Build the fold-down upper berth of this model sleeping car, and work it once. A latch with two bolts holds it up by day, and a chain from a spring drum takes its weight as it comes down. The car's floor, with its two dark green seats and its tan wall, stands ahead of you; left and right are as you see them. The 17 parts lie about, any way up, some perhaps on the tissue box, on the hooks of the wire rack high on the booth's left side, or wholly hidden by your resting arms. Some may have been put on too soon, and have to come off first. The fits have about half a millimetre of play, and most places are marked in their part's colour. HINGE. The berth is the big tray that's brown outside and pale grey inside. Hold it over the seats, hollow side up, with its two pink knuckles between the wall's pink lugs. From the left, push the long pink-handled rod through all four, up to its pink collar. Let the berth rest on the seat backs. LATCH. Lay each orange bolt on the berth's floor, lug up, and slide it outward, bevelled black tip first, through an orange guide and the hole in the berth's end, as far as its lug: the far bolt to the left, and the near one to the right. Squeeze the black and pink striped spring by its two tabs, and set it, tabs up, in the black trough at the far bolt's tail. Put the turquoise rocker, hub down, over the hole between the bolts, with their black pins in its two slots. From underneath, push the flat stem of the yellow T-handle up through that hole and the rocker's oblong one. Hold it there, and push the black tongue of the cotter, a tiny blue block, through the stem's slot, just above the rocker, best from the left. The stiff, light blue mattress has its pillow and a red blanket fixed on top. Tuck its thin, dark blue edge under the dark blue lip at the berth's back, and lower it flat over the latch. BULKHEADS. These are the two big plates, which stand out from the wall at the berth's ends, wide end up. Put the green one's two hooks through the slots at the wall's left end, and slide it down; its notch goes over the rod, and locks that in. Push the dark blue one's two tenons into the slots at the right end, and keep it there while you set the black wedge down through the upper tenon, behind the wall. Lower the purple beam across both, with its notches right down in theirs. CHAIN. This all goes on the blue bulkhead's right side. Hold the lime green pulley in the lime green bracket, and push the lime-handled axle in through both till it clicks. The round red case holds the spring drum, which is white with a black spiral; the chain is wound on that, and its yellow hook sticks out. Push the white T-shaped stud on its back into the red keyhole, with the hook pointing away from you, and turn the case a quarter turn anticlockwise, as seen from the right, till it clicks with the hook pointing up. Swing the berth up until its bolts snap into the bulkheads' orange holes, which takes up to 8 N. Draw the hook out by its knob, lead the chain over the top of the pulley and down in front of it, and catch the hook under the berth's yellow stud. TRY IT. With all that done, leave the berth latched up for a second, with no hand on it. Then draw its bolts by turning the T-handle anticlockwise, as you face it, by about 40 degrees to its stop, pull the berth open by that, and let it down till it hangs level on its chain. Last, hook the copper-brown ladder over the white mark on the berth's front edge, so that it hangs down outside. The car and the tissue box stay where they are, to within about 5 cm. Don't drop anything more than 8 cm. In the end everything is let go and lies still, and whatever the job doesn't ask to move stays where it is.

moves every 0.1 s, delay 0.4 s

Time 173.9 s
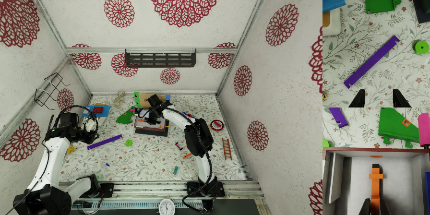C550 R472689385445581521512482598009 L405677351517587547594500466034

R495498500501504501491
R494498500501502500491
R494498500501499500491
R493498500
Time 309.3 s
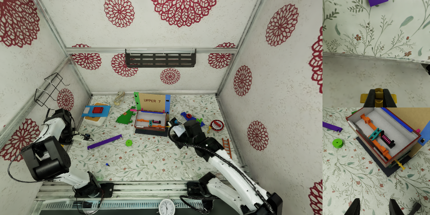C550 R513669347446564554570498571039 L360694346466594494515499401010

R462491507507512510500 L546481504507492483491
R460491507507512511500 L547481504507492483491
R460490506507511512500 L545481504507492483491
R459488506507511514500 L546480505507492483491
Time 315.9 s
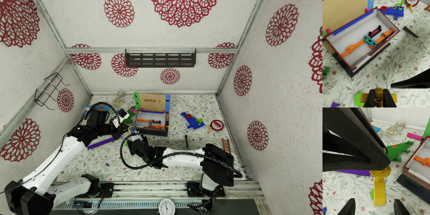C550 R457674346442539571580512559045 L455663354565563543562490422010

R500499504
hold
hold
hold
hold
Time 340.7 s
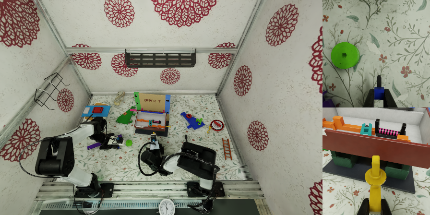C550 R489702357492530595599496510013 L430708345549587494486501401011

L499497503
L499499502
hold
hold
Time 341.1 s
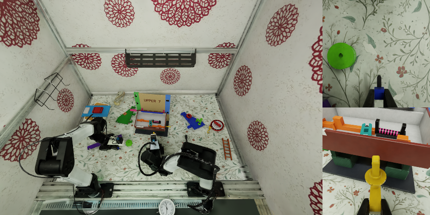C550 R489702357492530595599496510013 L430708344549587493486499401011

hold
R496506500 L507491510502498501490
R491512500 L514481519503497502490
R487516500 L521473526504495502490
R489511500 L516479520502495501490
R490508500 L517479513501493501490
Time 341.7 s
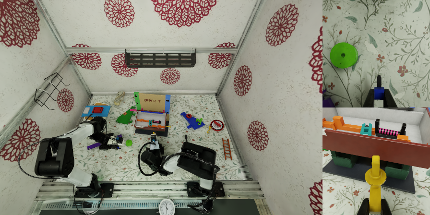C550 R489702357492530595599496510013 L430707345549587493486500401011

R491507501501500503490 L519477509500493501490
R490509502501501503490 L525470511501493501490
R491507501 L519475511502494501490
R494505506 L520477511501493500490
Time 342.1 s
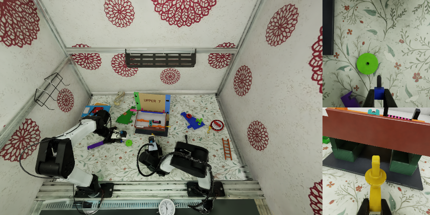C550 R486707357492531595599494511013 L436699352548588500488506401011

R498504511 L522478510501493500490
R500506515 L528474514502493500490
R500505513 L522480513502493499490
R498502509 L523483515501493499490
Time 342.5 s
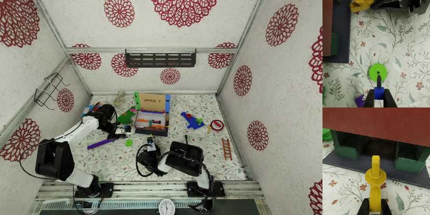C550 R484710358492531595599494510013 L443691356547588504492508401011

R495500504 L525486517500492499490
R495500502500497501490 L533483521501493498490
R496501502 L525489517501494498490
R497502501 L524493521501493498490
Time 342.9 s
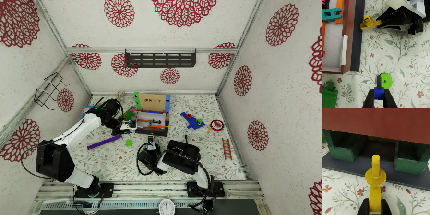C550 R485712361494530595600496508013 L451682359547588508496511401011

R499503501 L527495526501493497490
R500503501 L528495527502494497490
R501502500 L527498530503495497490
R501502500 L524501531503495497490
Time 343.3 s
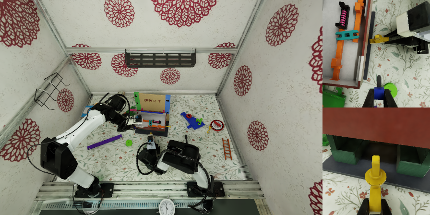C550 R483711361492529595600497509013 L459676362548587512501513401011

L519503528503496497490
L518507526503497497490
L517509524503497497490
R502501500 L518508525503498497490
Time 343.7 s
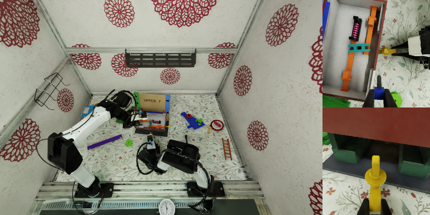C550 R483712361491529595599497511013 L467674368549586514506513401011

R502501500 L515511521503498497490
L510513516503499498490
L508513512503499498490
L506516509
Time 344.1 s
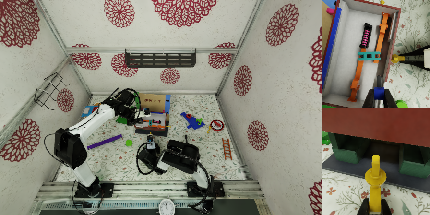C550 R483712361491529595599497511013 L471675373550585515509513401011

L505520507
L505520507
L505519507
L505516508
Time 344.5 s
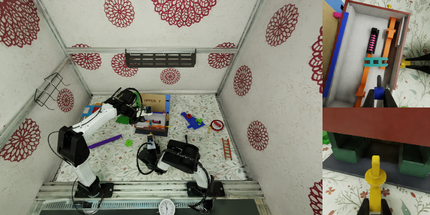C550 R483712361491529595599497511013 L472676376551584517510514402011

L505514507
L505512507
L505512506
L504512506
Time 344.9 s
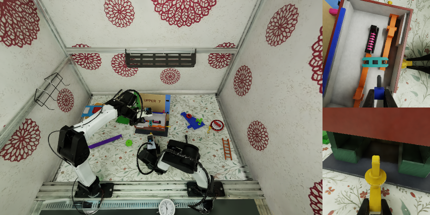C550 R483712361491530595599497511013 L473679376551584517510514402011

L504513505
L503512504
L502507503
L502501502
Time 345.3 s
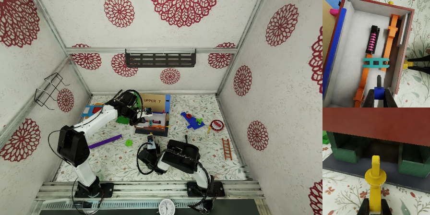C550 R483712361491530595599497511013 L473679377552584518510515402011

L501498502
hold
hold
hold
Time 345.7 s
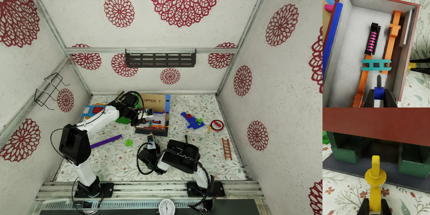C550 R483712361491530595599497511013 L474683378551584518511514402011

R500499508502500499490 L501504501
R499499516504501499490 L502510503501501500490
R499498523506501500490 L503515504
R495494525507500501490 L503519504500502499490
R490488525508499503490 L503514503
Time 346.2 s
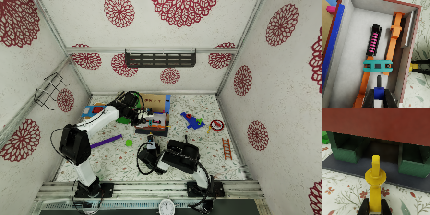C550 R483712362491529595599497511013 L474683378552584518511515402011

R487485523508498504490 L502507502
R487486517507498504490 L502501501
R489488514505498503490
R490489512505498503490
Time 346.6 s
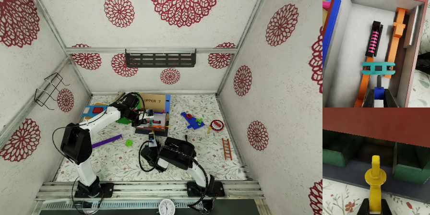C550 R486715368495526596599492507013 L474687379552584518511515402011

R491489512504498503490
R492491509503498502490 L500501498
R492492508503498502490
R491491509503497503490
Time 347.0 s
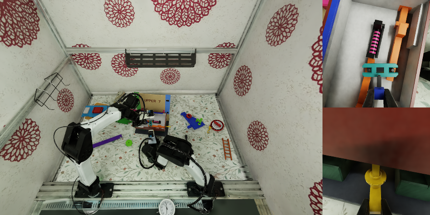C550 R485713373495521598600493507013 L475688380552583519511515402011

R491492510503498503490
R492492509503498503490
R491492506502498503490
R492494503502498502490
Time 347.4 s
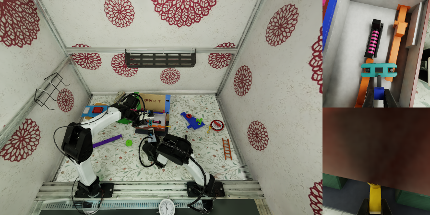C550 R485712376495519598600493507013 L475688379552583518510515402011

R492494502501498502490
R492494502501498502490
R492495502501498502490
R493495502
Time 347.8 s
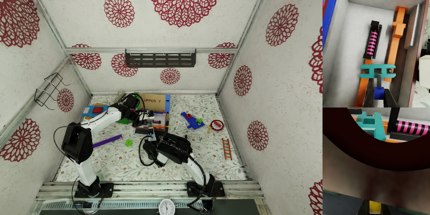C550 R485711378495517598600493507013 L475688379553583518509515402011

R496497501
R498498500
hold
hold
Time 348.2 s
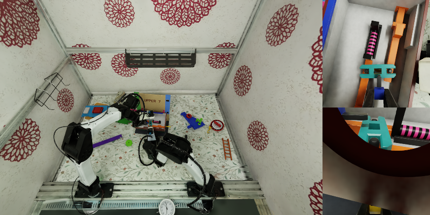C550 R483710378493516598600494508013 L475688379553583518509515402011

hold
R500497500
R500494500501500501490
R500492499
R500490499502500501490
R500488499
R500486499
R500485499503500501490
R500483498503500502490
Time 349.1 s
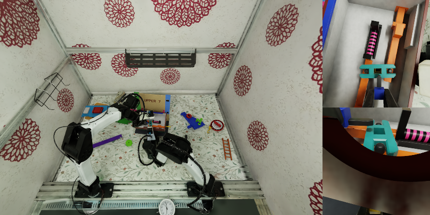C550 R483710378492516598599494509013 L475688379553583518509515402011

R500481498503500502490
R501481498503500502490
R501480497503500502490
R501481497503500502490
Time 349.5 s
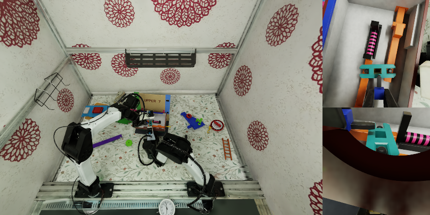C550 R483709378492515599599493509013 L475688379553583518509515402011

R500479497503500503490
R500478497504501503490
R500482497503501502490
R501484498503501502490
